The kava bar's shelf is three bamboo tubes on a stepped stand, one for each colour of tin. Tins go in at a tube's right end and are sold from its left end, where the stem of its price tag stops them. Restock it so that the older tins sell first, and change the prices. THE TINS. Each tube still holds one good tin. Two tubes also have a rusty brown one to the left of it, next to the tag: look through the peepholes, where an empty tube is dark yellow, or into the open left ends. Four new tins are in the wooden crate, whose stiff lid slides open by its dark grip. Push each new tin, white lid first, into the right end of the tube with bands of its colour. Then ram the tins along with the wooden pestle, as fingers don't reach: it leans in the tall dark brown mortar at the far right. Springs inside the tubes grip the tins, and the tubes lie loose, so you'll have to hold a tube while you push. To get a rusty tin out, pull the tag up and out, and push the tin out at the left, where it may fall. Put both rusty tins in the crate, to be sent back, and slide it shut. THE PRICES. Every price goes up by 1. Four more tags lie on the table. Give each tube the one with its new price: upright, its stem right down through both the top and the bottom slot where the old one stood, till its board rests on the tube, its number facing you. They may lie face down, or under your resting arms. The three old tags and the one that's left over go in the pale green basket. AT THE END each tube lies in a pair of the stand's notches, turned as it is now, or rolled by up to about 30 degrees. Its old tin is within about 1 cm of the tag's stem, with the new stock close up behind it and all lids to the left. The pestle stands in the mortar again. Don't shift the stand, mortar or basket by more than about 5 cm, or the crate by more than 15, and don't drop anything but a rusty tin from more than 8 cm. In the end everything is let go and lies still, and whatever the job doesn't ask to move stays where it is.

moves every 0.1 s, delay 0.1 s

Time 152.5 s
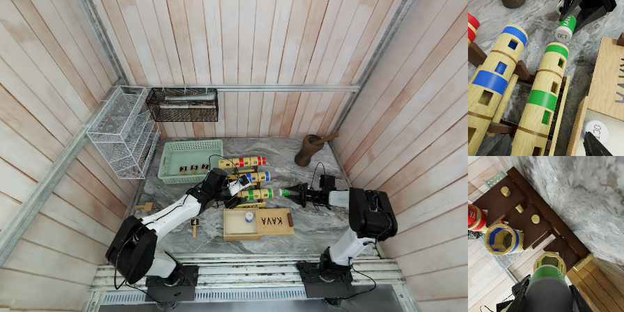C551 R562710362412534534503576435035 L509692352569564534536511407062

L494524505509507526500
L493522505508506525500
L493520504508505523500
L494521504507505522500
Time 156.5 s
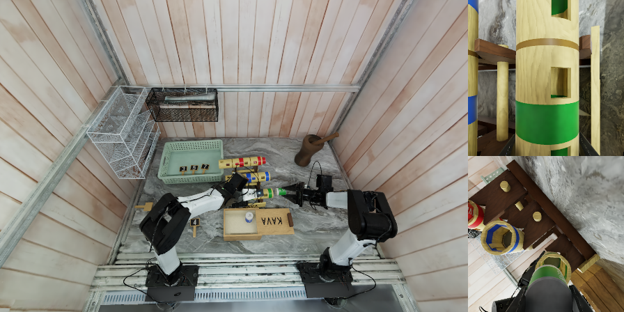C551 R558709363412534534505577436035 L514712360540581542510542410046

R493508499497500499490
R496509499497500499490
R499510498497501499490
R500509499497501499490
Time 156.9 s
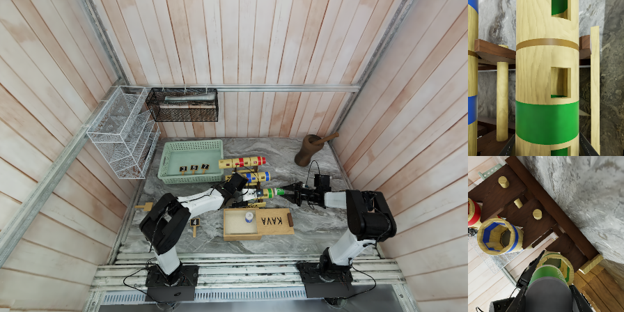C551 R556708363412534533506577437035 L514712360541581542510541409046

R500510499497501499490
R500509499497501499490
R500509499497501499490
R500508499
R500506498
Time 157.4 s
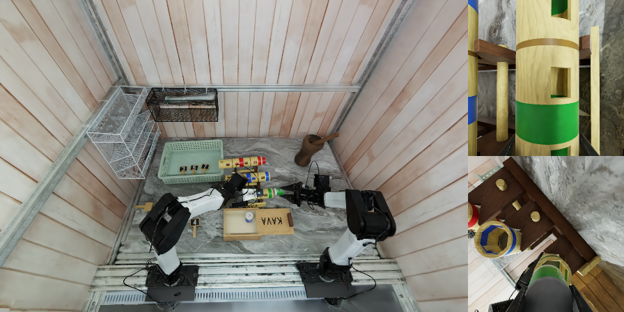C551 R556710363412535533506576436035 L514712360541581542510541409046

R500503498
R500502498
R500502498
R499501498
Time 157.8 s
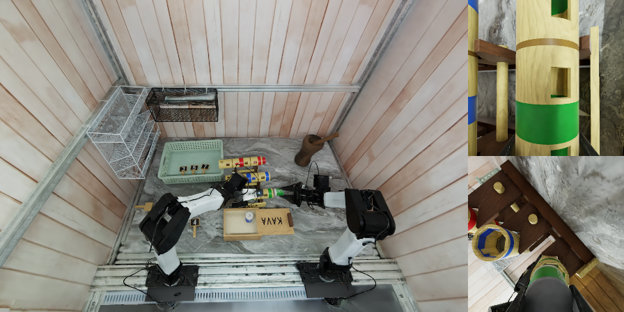C551 R556711363413536533506576435035 L514712360541581541510541409046

hold
hold
hold
hold
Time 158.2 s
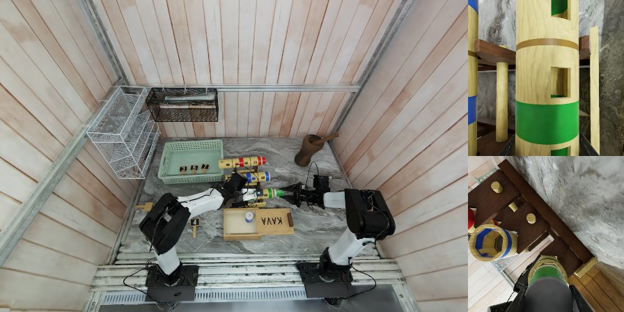C551 R556711362413536533506575434035 L514712360541581541510541409046

hold
R499499500
R497498500501499500490
R495499500
R494499500501498500490
R494499500501498500490
R494499501500498500490
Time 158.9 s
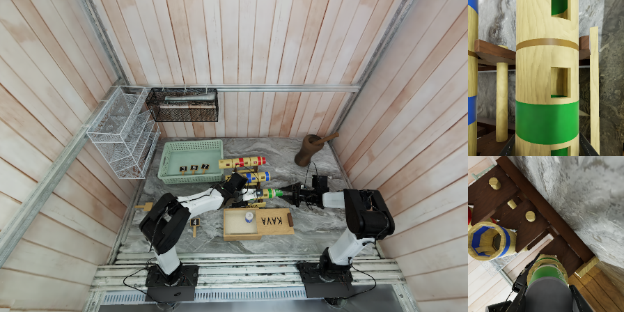C551 R554711362412536532507576435035 L514712360541581541510541409046

R492499501500497500490
R491499502500496500490
R490499502500496500490
R488500501500495500490
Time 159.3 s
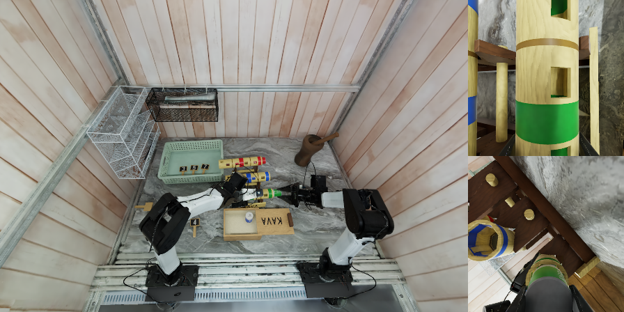C551 R552711362411536530508576435035 L514712360542581541510540409046

R490500502500496500490
R490500502500496500490
R490500502500496500490
R492500501500497500490
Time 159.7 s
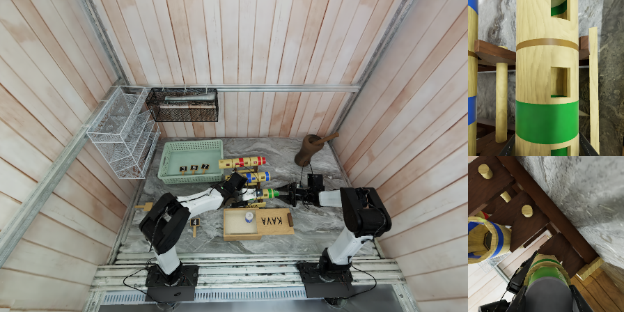C551 R550711362411535527510576436035 L514712360542581540510540409046

R493499501500497500490
R494499501
R495499501
R496499501
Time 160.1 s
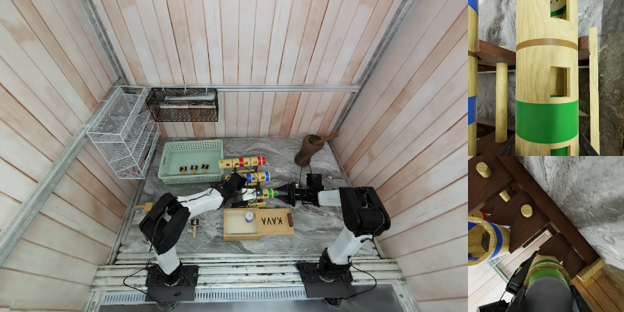C551 R549711362410535527511576436035 L514712360542581540510540409046

R496499501
R496499500
R497499500
hold
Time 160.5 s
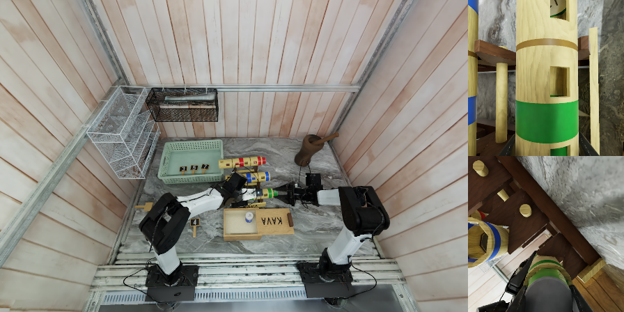C551 R548711362410536525512575435035 L514712360542581540510540409046

hold
hold
R500499500501499500524 L500501500501500501518
R500499500501500500524 L500501500501500501518
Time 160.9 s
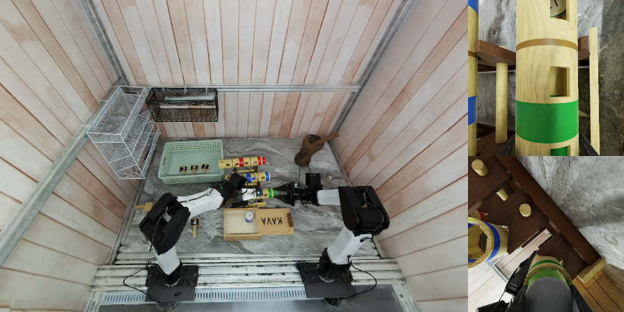C551 R548711362410536525512576436041 L514712360543581540510540409049

R500499500501500501517 L499501500500500501513
R503498501
R504499502
R504499501
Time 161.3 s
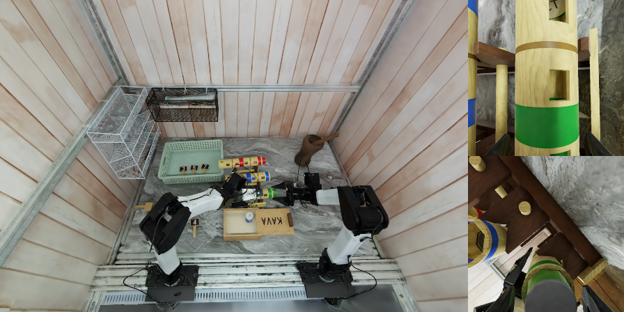C551 R547711362410536524513576437058 L514713360543581541509541409062

R518499502 L492489493502499499500
R532500504 L486478488504499497500
R530500503 L486476488505499497500
R529494498496499499500 L490466489506498495500
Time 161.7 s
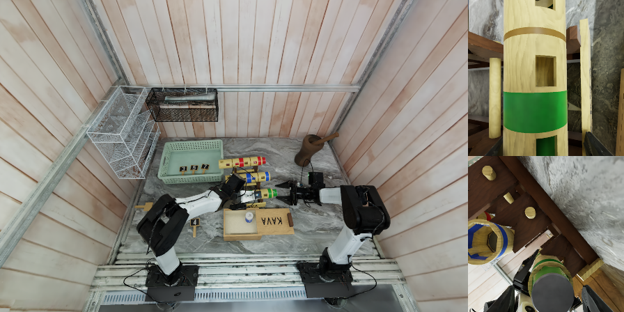C551 R553710364410535527511577437058 L512712357543580541509541409062

R529489489493496499500 L491468486504497495500
R532486487491496499500 L489474482502496496500
R528477481488496499500 L493481481497492496500
R516472471483494500500 L500488480493490497500
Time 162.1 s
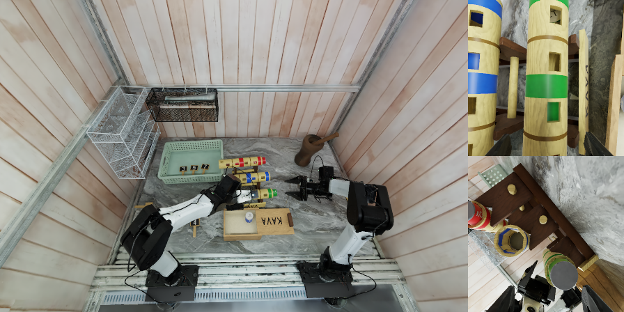C551 R564706367411537527513577437058 L509703354547576545513544411062

R509465467480493500500 L504495479489487497500
R504474471483495500500 L502495485491489498500
R497473471483496499500 L503491488492488497500
R490471469482496498500 L505488489492487497500
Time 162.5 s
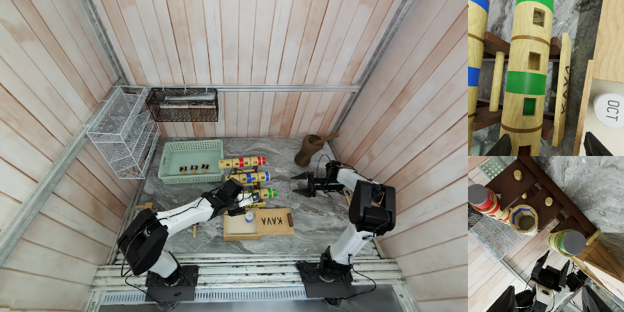C551 R568696364410539519516571431058 L509704348544580541521536409062

R486460471483496497500 L508487486491486496500
R487463477488496497500 L506488489493488497500
R481466476486497497500 L504492489492487497500
R475470476483497497500 L503494487490486498500
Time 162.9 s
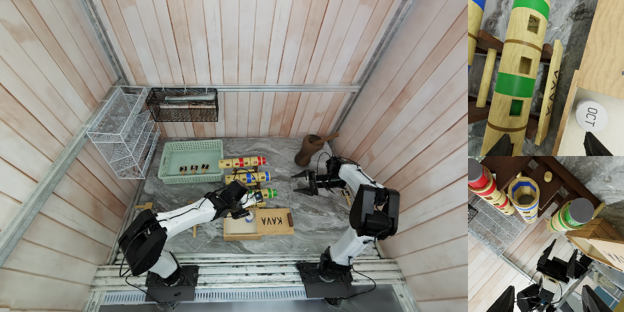C551 R565686360410541513518564426058 L512703344542582538531527409062

R470468476481497496500 L505494485489486497500
R477472480485499496500 L505494489491488498500
R478477482485500496500 L504498490491488499500
R477483484485501496500 L503501490491488499500
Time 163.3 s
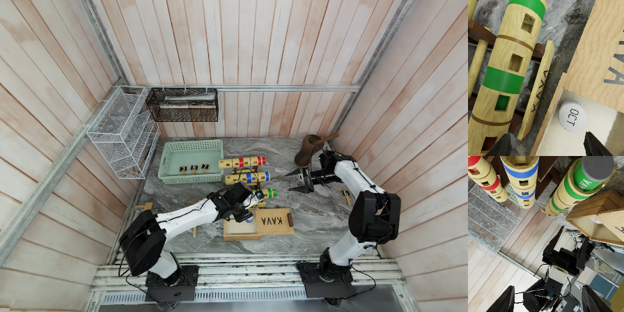C551 R556678356410543505522556420058 L513702340540585535541518410062

R475484486486500495500 L503501489492489499500
R478484488489500495500 L503500491493490499500
R484485491491501496500 L503498493494491499500
R489488493493502496500 L503497495496493500500
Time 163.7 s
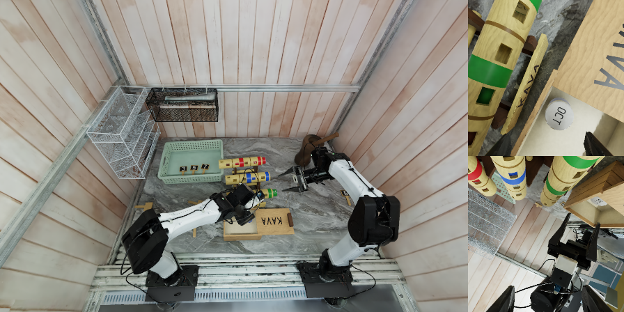C551 R548674353410544498525547415058 L514704337538587531548510413062

R494492494495502496500 L503499494495493500500
R498493494497502496500 L503500494495493500500
R501494495499501497500 L503502493494492499500
R501494494499501497500 L503502493494492499500
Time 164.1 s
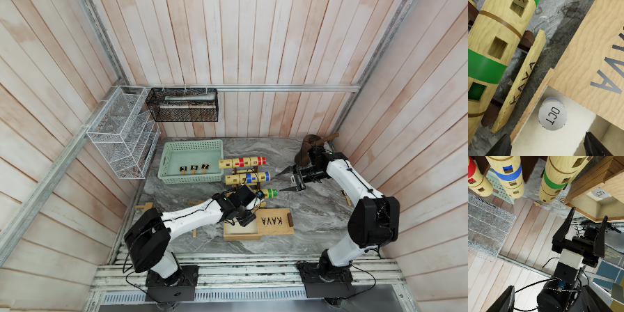C551 R545674353410544496524542413058 L515705336537588529554505416062

R501494494500500497500 L504502492494492499500
R501494494500500497500 L504503492493492499500
R501494495 L503501494495494500500
R500497495 L502498496497496500500
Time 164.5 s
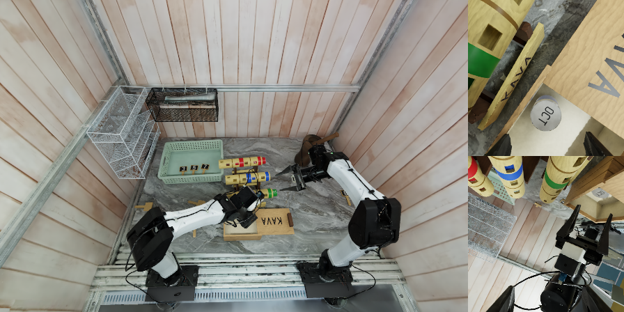C551 R545672353411546497524543413058 L515707334536590527559500420062

R500500496 L502496497
R500502498 L503495497
L502495498
L502495498
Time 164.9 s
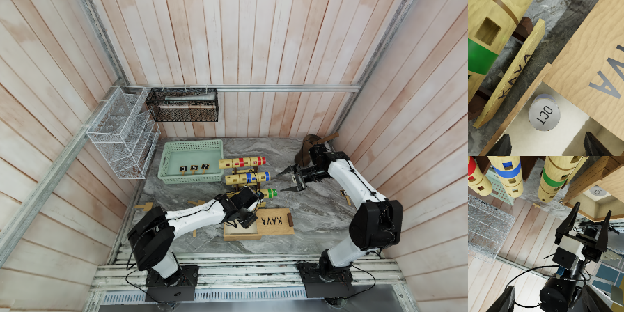C551 R545672352412547497525542413058 L515708334535590526561499421062

L502495499
L500498499
hold
hold
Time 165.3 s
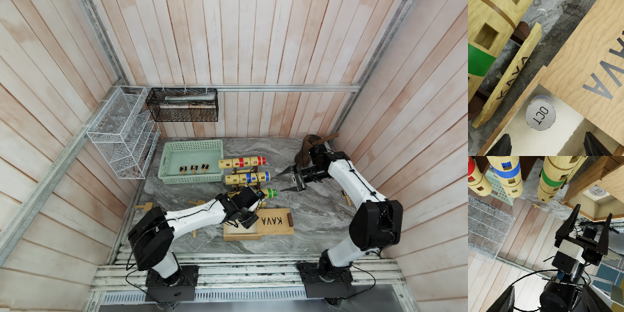C551 R545672352412547497525542413058 L516707333535590526561498421062

hold
hold
hold
L500501501499495500485
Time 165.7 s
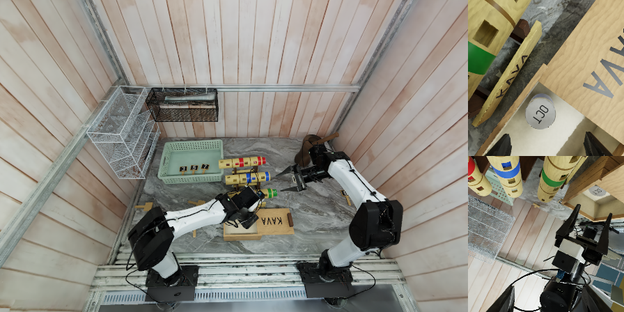C551 R545672352412547497525542413058 L516707333535590526562498421062

L500502503498490500485
L500503504498485500492
L499503506498482500500
L498505506498482500500
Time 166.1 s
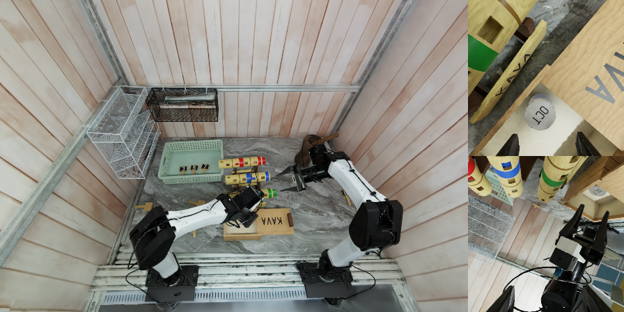C551 R545672352412547497525542413058 L516707333533591527568497427048

L497506506498483501500
L498509505498488502500
L498510504498492503500
L498510503499495503500
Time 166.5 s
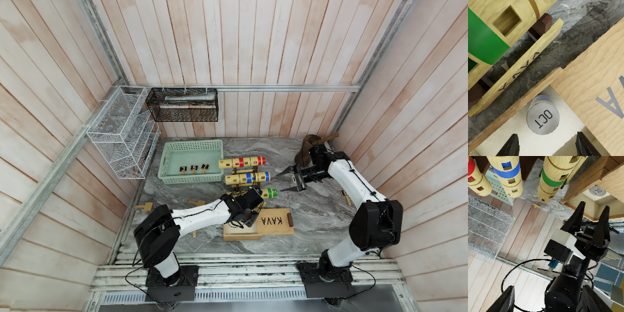C551 R545672352412547497525542413058 L516709334529591528578495437048

L498510502499497503500
L498510502499498503500
L499511502499499504500
L499511502499499504500
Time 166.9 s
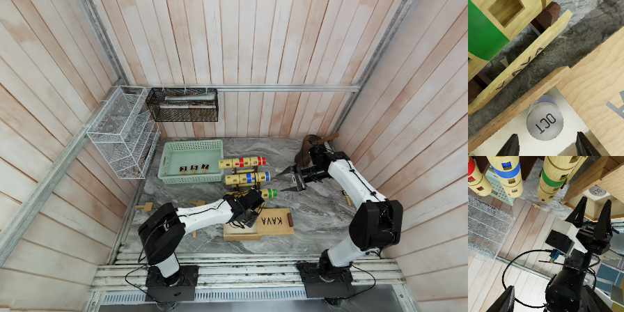C551 R545672352412547497525542413058 L516712334526593527579496439048

L499510502500500504500
L498507502
L498507502500500503500
L499508502500500503500
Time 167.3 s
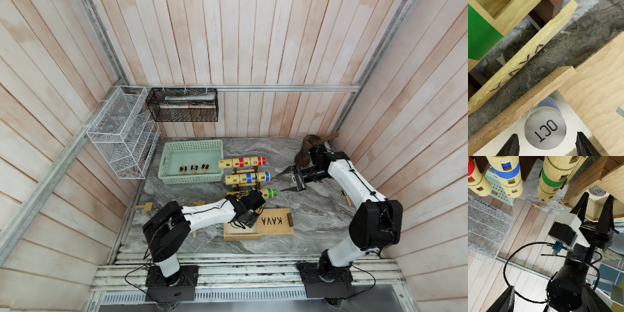C551 R545672352412547497525541413058 L516715334523594526579497439048

L499510502499500503500
L499511502499500504500
L499508502
L499504502
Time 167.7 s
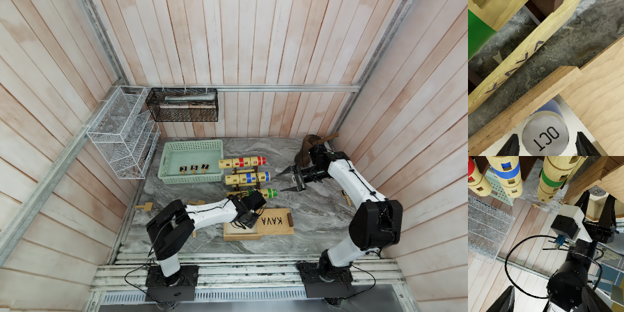C551 R545672352412547497525541413058 L516718334521595524580498439048

L498502501
L498501501
L498501501
L498502501
L498502501
L498501501
L498501501
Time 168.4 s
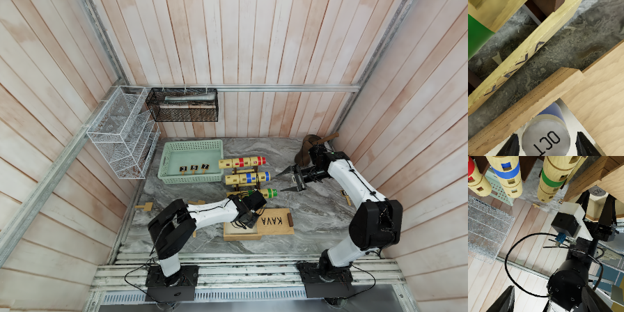C551 R545672352412547497525541413058 L516718335520595525580499440048

hold
hold
hold
L500500500500500500475
L500500500500500500475
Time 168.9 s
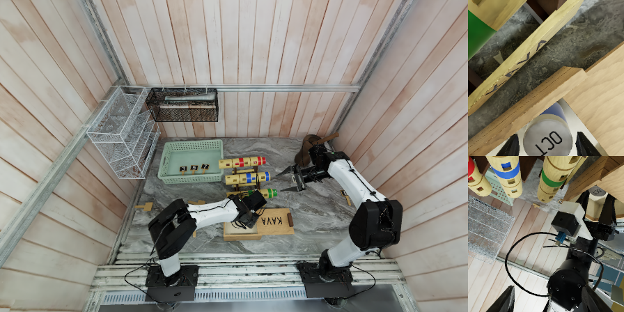C551 R545672352412547497525541413058 L516718335519595525580499440042

L500500500500500500488
L500500500500500500490
L500500500500500500490
L500500500500500500490
R489500500 L499485499503500496490
R478499500 L499470499505500492490
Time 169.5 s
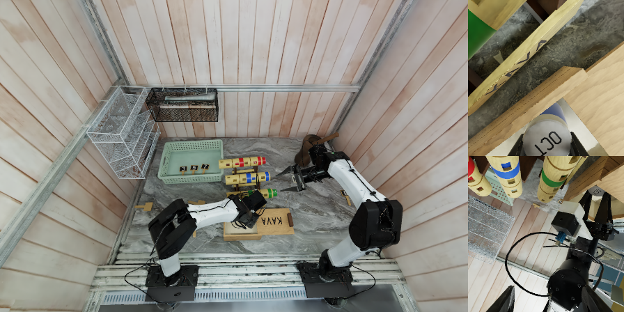C551 R545672352412547497525541413058 L516719335519595525580499440034

R477500499 L498467499506500491490
R476499500 L496457498507500489490
R476496502501504500500 L494455497507500489490
R479494502502504500500 L492464496505500491490
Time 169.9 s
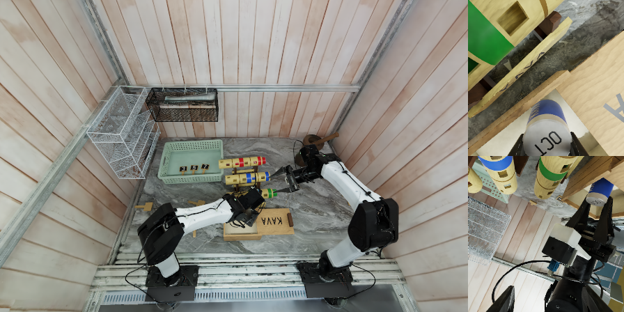C551 R536674351411546493527539412058 L516707335529591530580495440034

R488494503502504499500 L486465492503499490490
R497494506502504498500 L480467487501498489490
R502496505502504498500 L480473487500498490490
R502496503503503498500 L487477494499497484490
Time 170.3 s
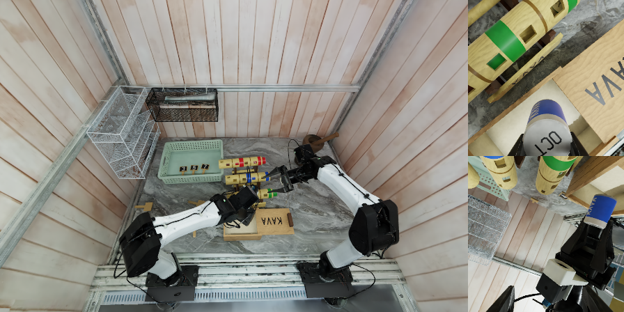C551 R532673351411545493527539412058 L513698333535587534579491439034

R502496503503503498500 L494482500498496478490
R502496503503503498500 L499486504498495474490
R502496502503502499500 L505480506499495469490
R502497501 L512472508501496465490
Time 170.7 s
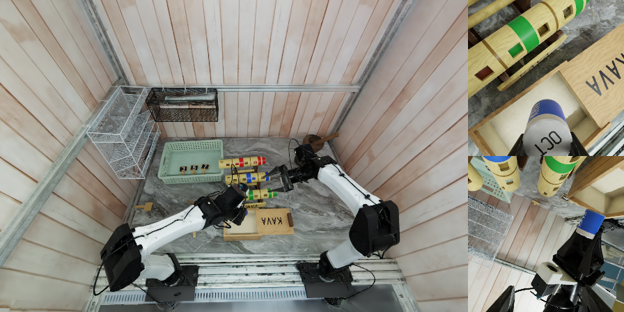C551 R533673351411546495525540412058 L507695333545583534581479445034

L513469509502496464490
L514467510503496463490
L514465510503496463490
L514463510503497462490
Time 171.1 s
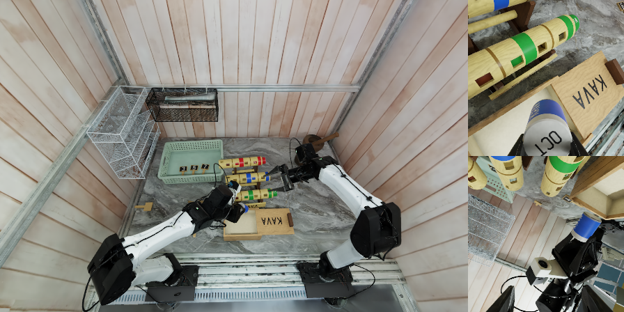C551 R533672352412547497525541412058 L507693335562569537576457452034

L513460510504497462490
L512458510505497461490
L511455509506497461490
L510453509507497461490
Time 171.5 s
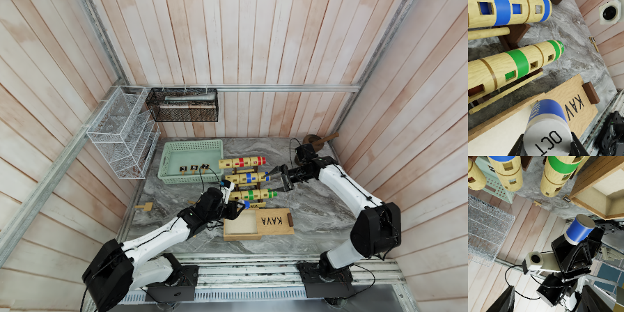C551 R533672352412547497525541412058 L508691338575552541566437459034

L509450509507497461490
L507449509508497461490
L505450508508497461490
L504452506508497461490
